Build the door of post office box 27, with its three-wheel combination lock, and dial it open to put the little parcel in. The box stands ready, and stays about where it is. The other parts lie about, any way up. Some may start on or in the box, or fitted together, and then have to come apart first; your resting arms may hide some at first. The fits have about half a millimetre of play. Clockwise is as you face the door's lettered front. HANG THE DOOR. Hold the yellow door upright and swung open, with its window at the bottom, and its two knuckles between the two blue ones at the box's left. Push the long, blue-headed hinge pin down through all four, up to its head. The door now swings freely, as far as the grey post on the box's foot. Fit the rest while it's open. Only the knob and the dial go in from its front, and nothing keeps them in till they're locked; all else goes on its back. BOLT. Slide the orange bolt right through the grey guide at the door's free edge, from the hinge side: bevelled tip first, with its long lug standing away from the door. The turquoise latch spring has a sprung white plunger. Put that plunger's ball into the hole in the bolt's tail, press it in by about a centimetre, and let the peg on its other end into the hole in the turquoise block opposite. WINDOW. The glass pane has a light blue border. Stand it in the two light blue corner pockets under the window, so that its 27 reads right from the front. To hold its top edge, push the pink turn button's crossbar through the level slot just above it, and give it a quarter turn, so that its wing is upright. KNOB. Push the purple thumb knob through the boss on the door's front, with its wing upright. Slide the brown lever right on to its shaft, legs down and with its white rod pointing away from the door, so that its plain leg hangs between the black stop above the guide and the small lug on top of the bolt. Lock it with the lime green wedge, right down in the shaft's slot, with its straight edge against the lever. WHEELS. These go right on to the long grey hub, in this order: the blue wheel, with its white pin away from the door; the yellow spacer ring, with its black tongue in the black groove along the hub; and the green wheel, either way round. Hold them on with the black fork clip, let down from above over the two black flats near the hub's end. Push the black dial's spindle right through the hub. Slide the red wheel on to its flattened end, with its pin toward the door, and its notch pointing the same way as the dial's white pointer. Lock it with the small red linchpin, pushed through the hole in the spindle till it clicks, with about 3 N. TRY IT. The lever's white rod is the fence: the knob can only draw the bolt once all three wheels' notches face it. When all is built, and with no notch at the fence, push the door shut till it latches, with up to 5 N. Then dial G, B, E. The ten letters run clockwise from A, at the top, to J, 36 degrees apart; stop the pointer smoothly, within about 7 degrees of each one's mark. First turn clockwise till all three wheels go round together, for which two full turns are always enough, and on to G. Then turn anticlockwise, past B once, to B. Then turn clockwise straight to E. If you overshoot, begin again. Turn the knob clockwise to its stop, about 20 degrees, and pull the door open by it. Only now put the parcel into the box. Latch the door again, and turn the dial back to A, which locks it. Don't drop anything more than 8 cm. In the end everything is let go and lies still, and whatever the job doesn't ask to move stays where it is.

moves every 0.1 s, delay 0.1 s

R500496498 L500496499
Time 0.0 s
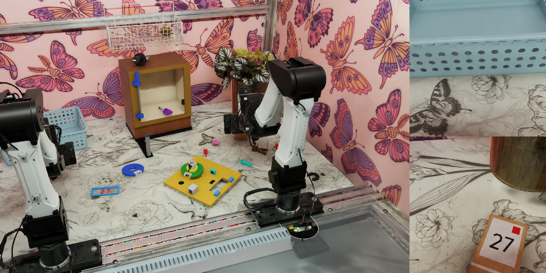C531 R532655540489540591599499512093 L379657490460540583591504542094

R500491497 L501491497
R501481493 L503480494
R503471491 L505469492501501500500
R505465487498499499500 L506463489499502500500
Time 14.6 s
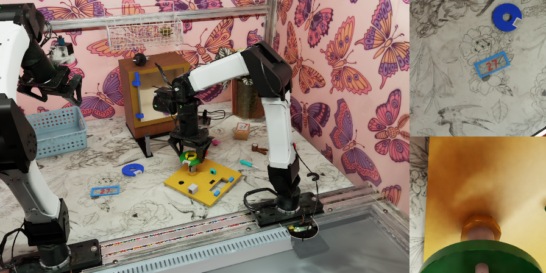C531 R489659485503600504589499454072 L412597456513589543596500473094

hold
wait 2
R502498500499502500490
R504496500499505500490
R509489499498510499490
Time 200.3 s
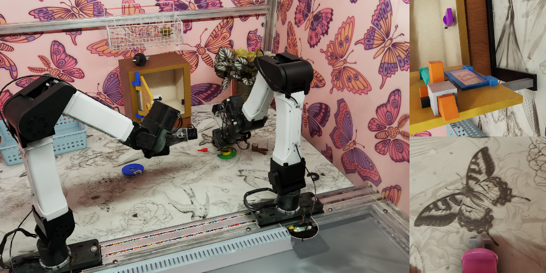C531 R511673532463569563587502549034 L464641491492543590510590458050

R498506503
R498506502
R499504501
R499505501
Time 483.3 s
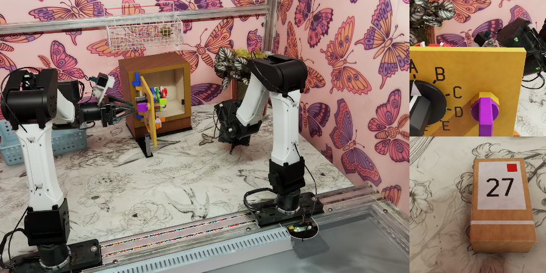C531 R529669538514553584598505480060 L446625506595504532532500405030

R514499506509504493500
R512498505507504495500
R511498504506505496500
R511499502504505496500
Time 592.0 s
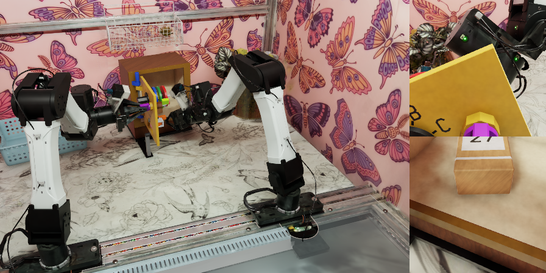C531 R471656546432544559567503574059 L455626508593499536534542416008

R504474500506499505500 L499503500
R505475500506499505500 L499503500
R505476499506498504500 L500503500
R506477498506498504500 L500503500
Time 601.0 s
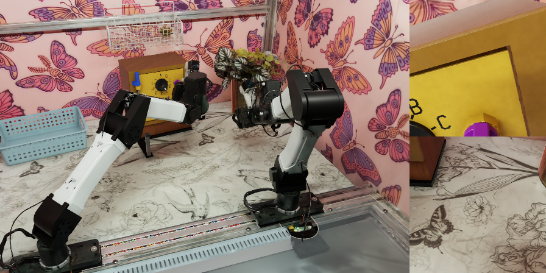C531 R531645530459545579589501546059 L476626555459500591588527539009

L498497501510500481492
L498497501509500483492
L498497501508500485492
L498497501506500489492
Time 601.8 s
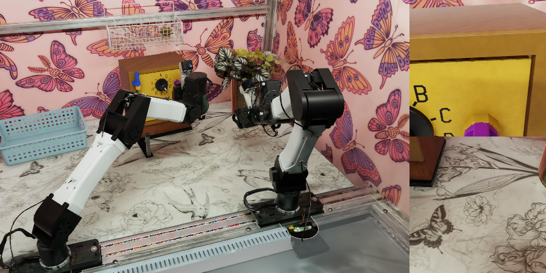C531 R531645530459545579589501546059 L477626555459500591591504541009

L505497497502501498492
L507497496
L510497495502502498492
L512497494502502498492
L514497493502503498492
L516496492502503498492
L519496491502504498492
L520496491502504498492
L521496490502504498492
L520497491502504498492
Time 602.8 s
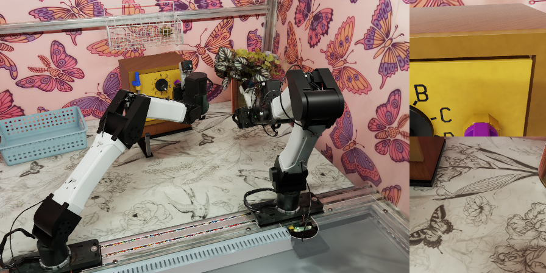C531 R531645530459545579589501546059 L477626555459500591591503541009

L520496491502504498492
L520496492502505498492
L520496492502505498492
L520496492502505498492
L516496493502504498492
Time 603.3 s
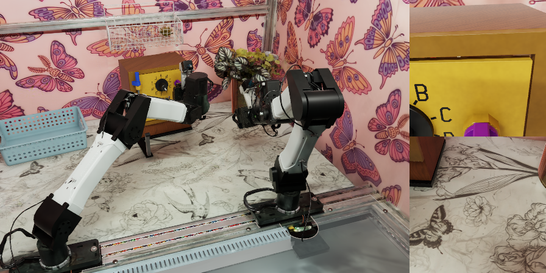C531 R531645530459545579589501546059 L477626554459500591591503541009

L515496495502504498492
L514497495501504498492
L514497496501504499492
L513497496501504499492
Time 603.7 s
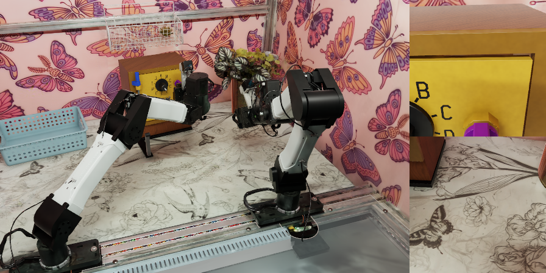C531 R531645530459545579589501546059 L477626554458500591591502542009

L507497498501502500492
L502497501500501500492
L499497502500500500492
L495497504500499500492
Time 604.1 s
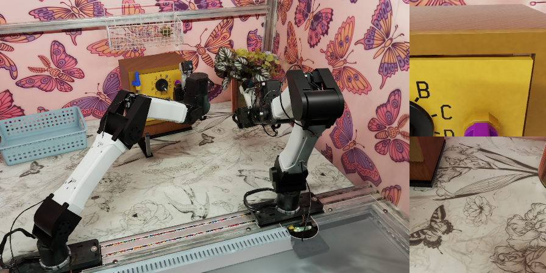C531 R531645530459545579589501546059 L477626554458500591591502542009

L496497504500499500521
L496497503500499500521
L496497504500499500517
L496497505
L495496506
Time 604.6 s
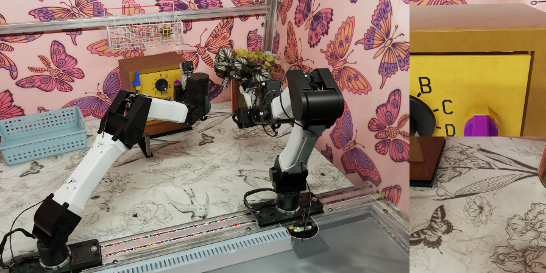C531 R531645530459545579589501546059 L477627553458500591591502542028

L495496506
L495496506
L496498505
L500501501
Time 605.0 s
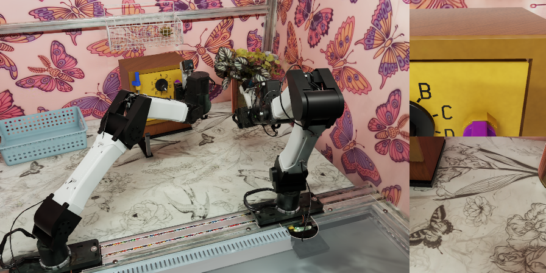C531 R531645530459545579589501546059 L478625553458500591591501542028

L502502498499501501500
L505502493
L507502488
L506502483498500503500
L507497478499501504500
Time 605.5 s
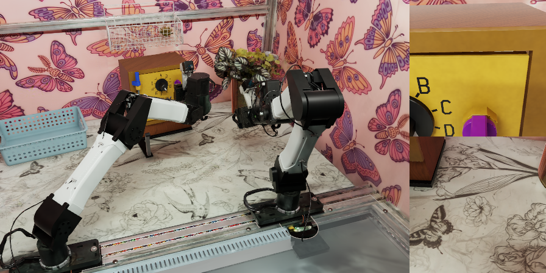C531 R531645530459545579589501546059 L478628553458501591591503542028

L505487476499501507540
L500475476499500509540
L492463482499499513530
L485459487498499516509
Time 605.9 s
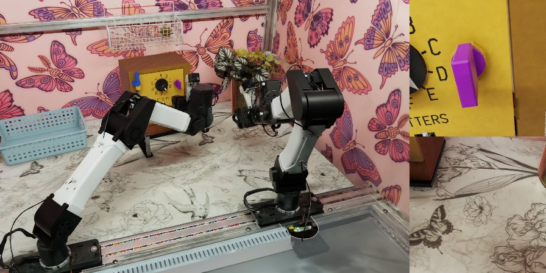C531 R531645530459545579589501546059 L480635547459504591590519539071

L483463489497499519505
L482469490495500521500
L484473490494500522500
L482473491493500522500
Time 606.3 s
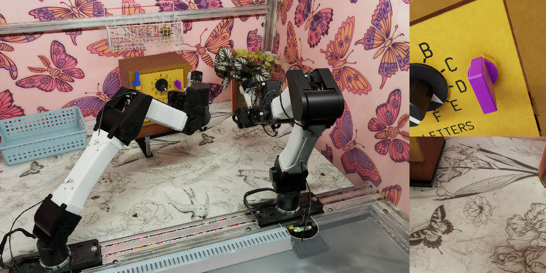C531 R531645530459545579589501546059 L477632545459502591585538537076

L481470492494500522500
L481469492494500522500
L486469493498501515500
L488470494498501514500
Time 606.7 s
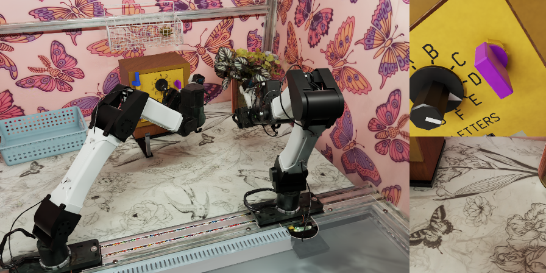C531 R531645530459545579589501546059 L473632543458503591573561531076

L488472494498501513500
L488473493498501513500
L486472493498501513500
L486471493498501513500
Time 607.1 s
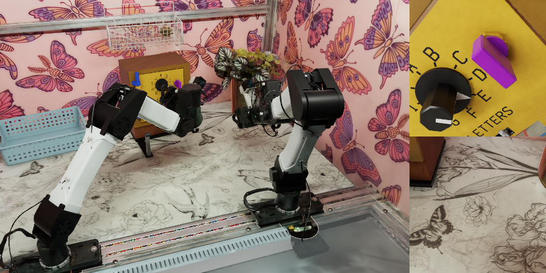C531 R531645530459545579589501546059 L471632542459503591562574526076

L488471494499501510500
L489471495501500508500
L492473495503500504500
L493475495504501501500
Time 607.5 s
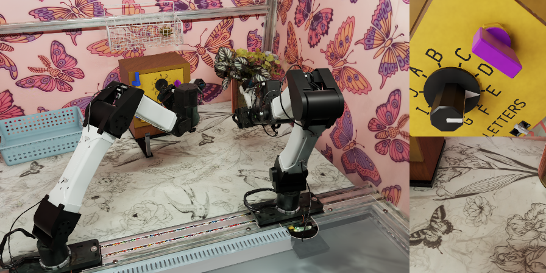C531 R531645530459545579589501546059 L469631541459502591553582521076

L493475495504501499500
L494475496505501498500
L494473496505500497500
L493473496505500497500
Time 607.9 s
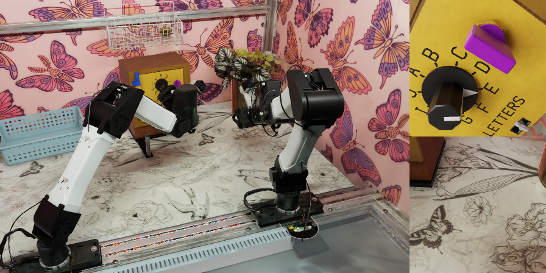C531 R531645530459545579589501546059 L469631541460502591550584520076

L494475497505500497500
L496482498504500497500
L499494499
L501505500
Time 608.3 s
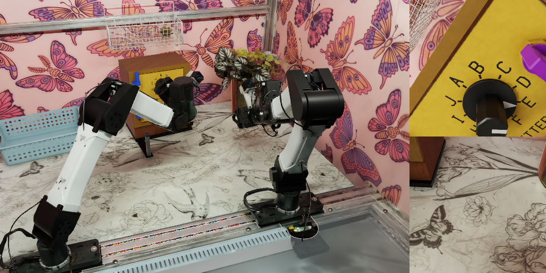C531 R531645530459545579589501546059 L467622540459498591554580525076

L502508500
L502507501
L502506501
L502506501
L501506501
L501506501
L501506500
L501505500
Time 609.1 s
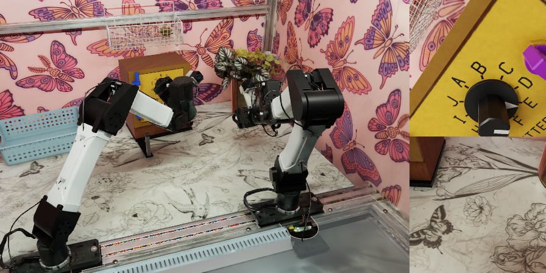C531 R531645530459545579589501546059 L467623540460499591553581525076

L501505500
L501505500
L501504500
L501504500
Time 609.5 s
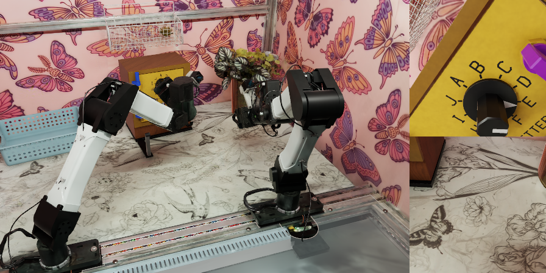C531 R531645530459545579589501546059 L467623540460499591553581524076

L500504501
L500504501
L500503501
hold
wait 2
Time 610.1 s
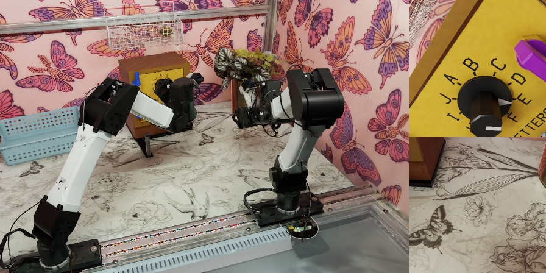C531 R531645530459545579589501546059 L467625540460500591553581524076

hold
L499499502
L498499505
L496499510
L494498514
L492495517
L492493517
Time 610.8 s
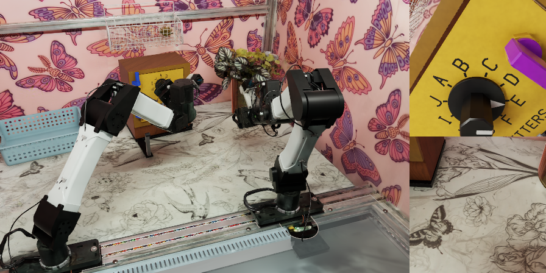C531 R531645530459545579589501546059 L466626543460500592552582523076

L494492513
L496493511
L497494510
L496494511
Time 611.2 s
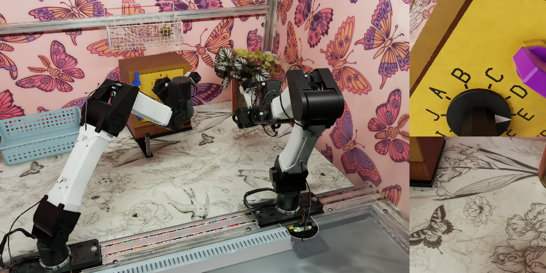C531 R531645530459545579589501546059 L465626546460500592553582523076

L495494509
L495494509
L495494510
L497493508
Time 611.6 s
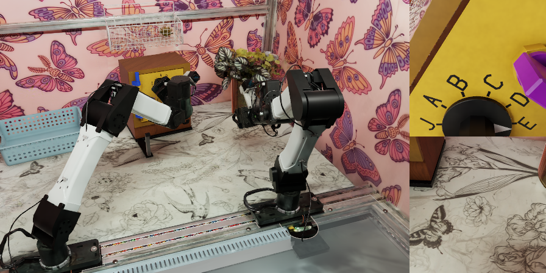C531 R531645530459545579589501546059 L464626549460500592553582523076

L497494506
L497494504
L498493503
L498493503
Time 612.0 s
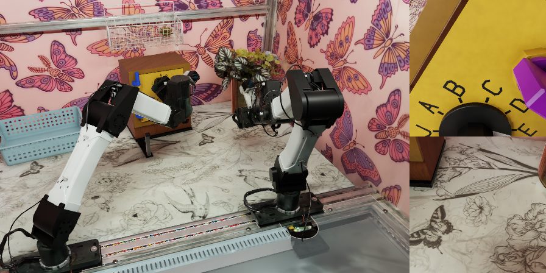C531 R531645530459545579589501546059 L464626549460500592553582523076

L498493503
L498494503
L498496502
hold
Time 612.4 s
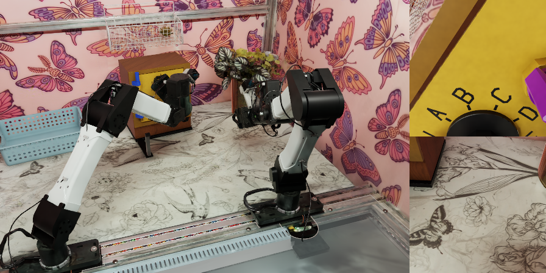C531 R531645530459545579589501546059 L463624550460500591553581524076

hold
hold
L501500500500500499460
L501500500500500499460
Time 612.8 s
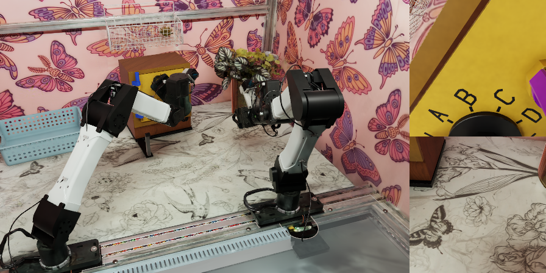C531 R531645530459545579589501546059 L463625550460500591553581524067

L500500499500500499460
L500500499500500500463
L500500499500500500472
L499499499500499500479
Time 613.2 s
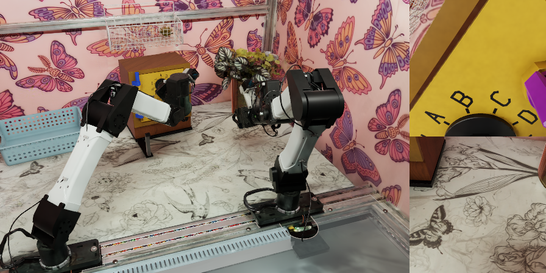C531 R531645530459545579589501546059 L463625551460500592554581523022

L499499499500499500479
L499499499500499500479
L499499499504499493490
L499499499507499485490
L499499499513500472490
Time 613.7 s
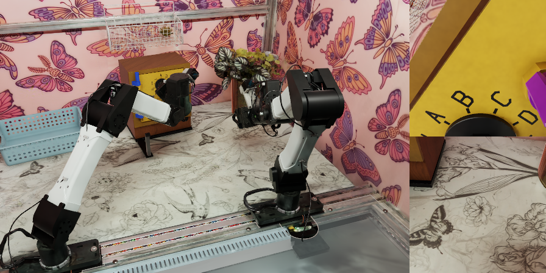C531 R531645530459545579589501546059 L463625550460500592557578525022

L499499499518500461490
L500499499523500449490
L500500499527500441490
L500500499530500435490
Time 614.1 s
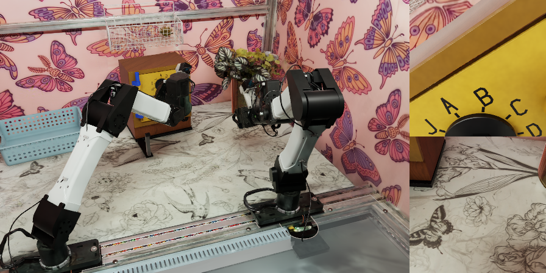C531 R531645530459545579589501546059 L463625550460500592580549535022

L500500500531501432490
L500500500532501431490
L501500500532501430490
L501500500532501430490
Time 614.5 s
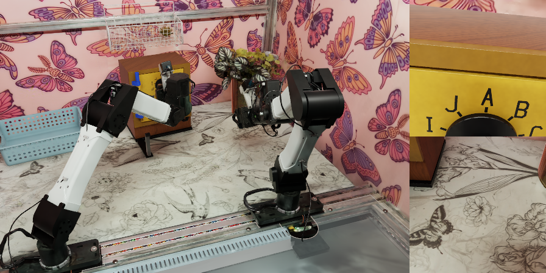C531 R531645530459545579589501546059 L463625550459499591589481540022

L501500500532502430490
L501500500529502437490
L501500500526502443490
L502499500522502452490
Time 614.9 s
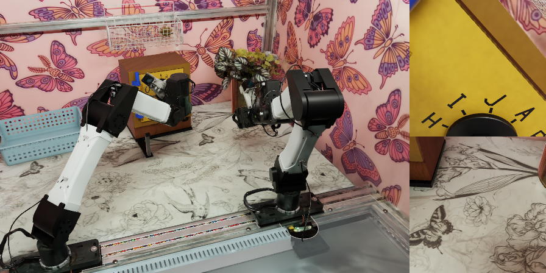C531 R531645530459545579589501546059 L463625550458500591556421526022

L502499500519502459490
L502499501516502467490
L502498501513502472490
L502498501510502478490
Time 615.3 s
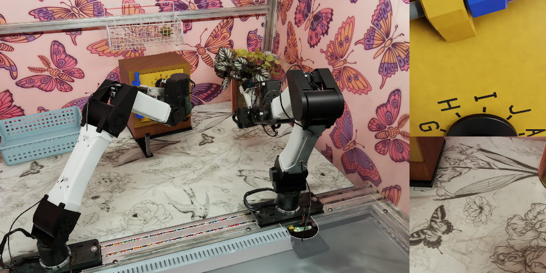C531 R531645530459545579589501546059 L463625550457500590518402508022

L502498501509502483490
L502498501506502488490
L502497501505502491490
L502498501503502495490
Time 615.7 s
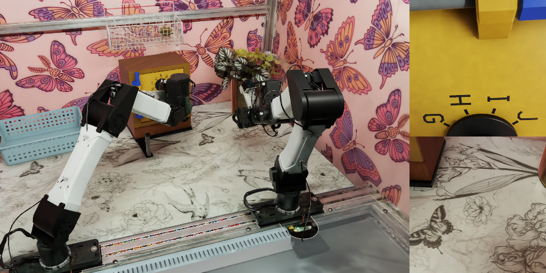C531 R531645530459545579589501546059 L463625550457500590504400502022

L502497501502502497490
L502497501
L502497501
L502498501
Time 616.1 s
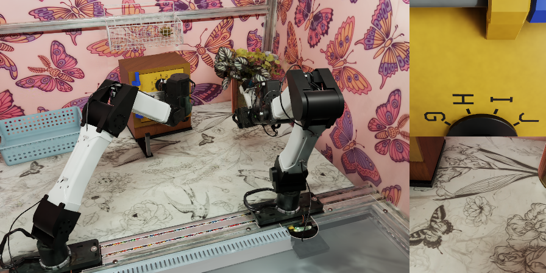C531 R531645530459545579589501546059 L463625550457500590500400500022

L502498501
L502498500
L502497501
L502498500
L502498500
L502498500
L502498500
L502498501
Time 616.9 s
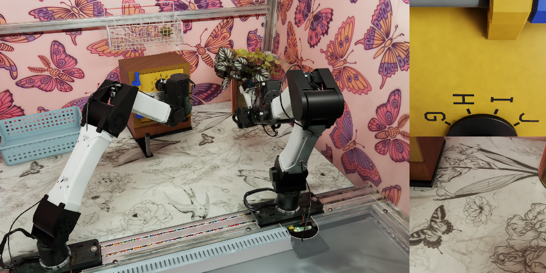C531 R531645530459545579589501546059 L463625550457500590500400500022

L502498501
L502498501
L502498501
L502498500
L502498501
L502498501
L502498500
L502498500
L502498500
L502498500
L501498500
L502498500500501500540
L502498500500501500540
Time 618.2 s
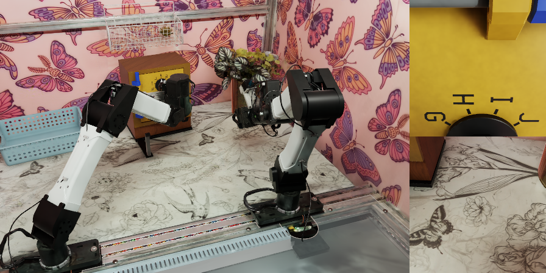C531 R531645530459545579589501546059 L464625551458500591500400500025

L499498499500499500540
L491498496500494500526
L489498495500492500521
L489499495500492500509
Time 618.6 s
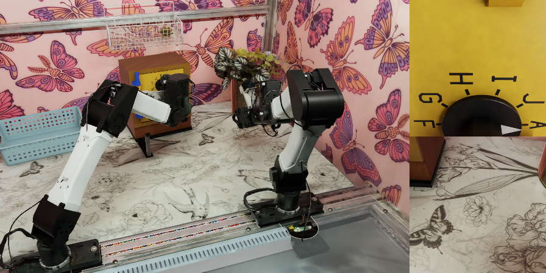C531 R531645530459545579589501546059 L467625552465500594501400500080

L490498495500493500500
L491498496500494500500
L494499498500496500500
L497499499
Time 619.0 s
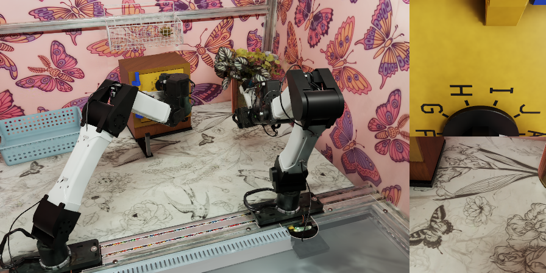C531 R531645530459545579589501546059 L465625551460500592501400500085

hold
L503500498
L505500496
L507500492
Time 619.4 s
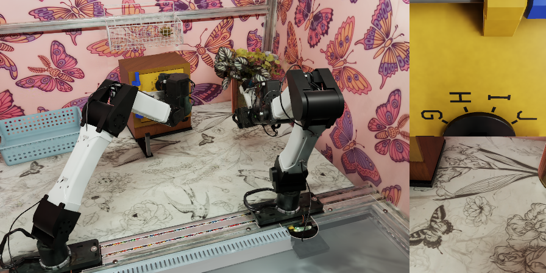C531 R531645530459545579589501546059 L464625551458500591501400500085

L508500489
L512503481
L516505476
L518506470
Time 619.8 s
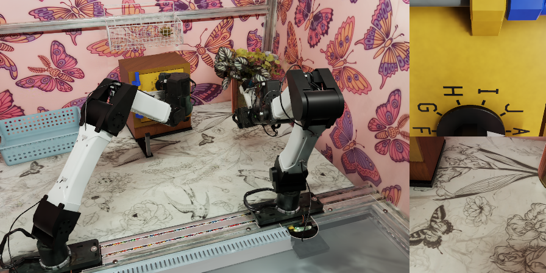C531 R531645530459545579589501546059 L465623547458500591501400500085

L519505467
L517504466
L515503469
L511503474
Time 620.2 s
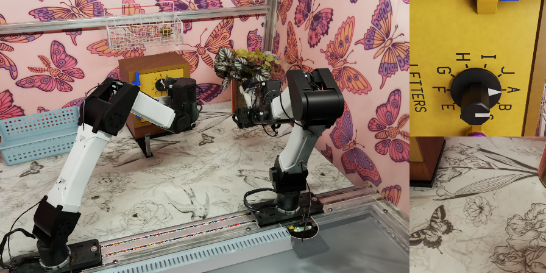C531 R531645530459545579589501546059 L470624537459500591501400500085

L507504483
L506506486
L506507487
L507508487
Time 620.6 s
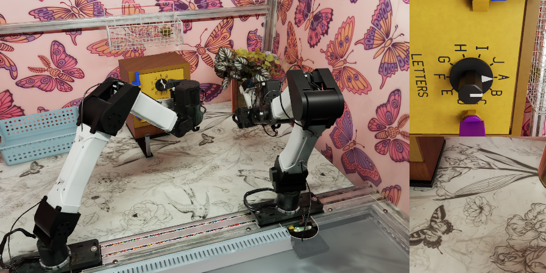C531 R531645530459545579589501546059 L472623532458499591500400499085

L507507487
L507506489
L506506489
L506506489
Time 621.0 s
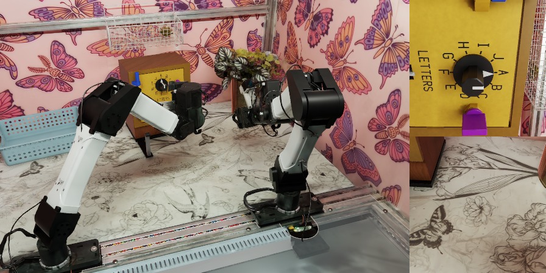C531 R531645530459545579589501546059 L474623528458499591500400499085

L506507491
L505507494
L504507496
L503507497
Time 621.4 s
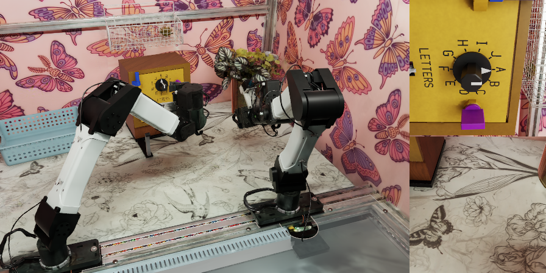C531 R531645530459545579589501546059 L475623526458499591500400499085

L503507497
L504506498
L503504499
L502503500
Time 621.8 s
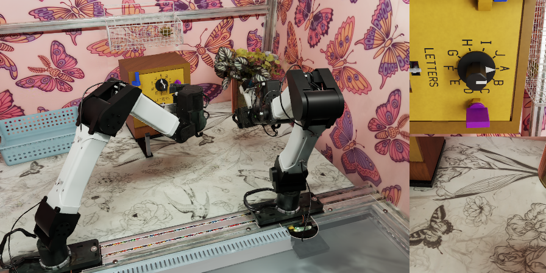C531 R531645530459545579589501546059 L475624526458499591501400499085

L501503500
L500502501
hold
hold
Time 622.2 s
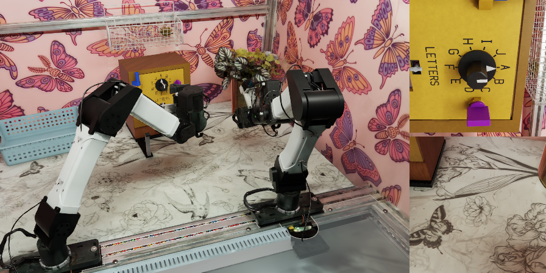C531 R531645530459545579589501546059 L475624525458499591501400500085

hold
hold
hold
hold
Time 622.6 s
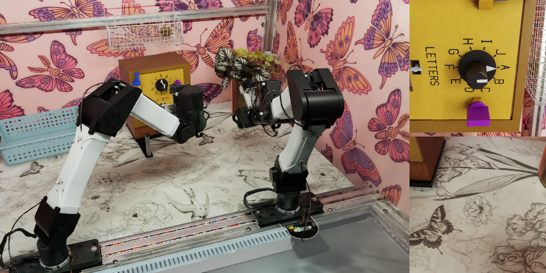C531 R531645530459545579589501546059 L475624525458499591501400500085

hold
hold
hold
hold
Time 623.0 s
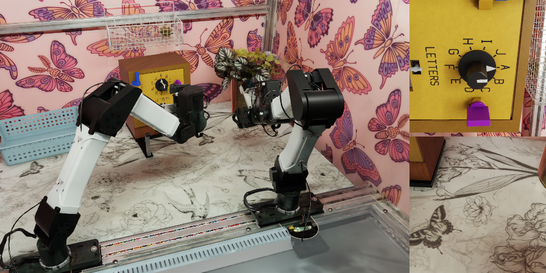C531 R531645530459545579589501546059 L475624525458499591501400500085

hold
hold
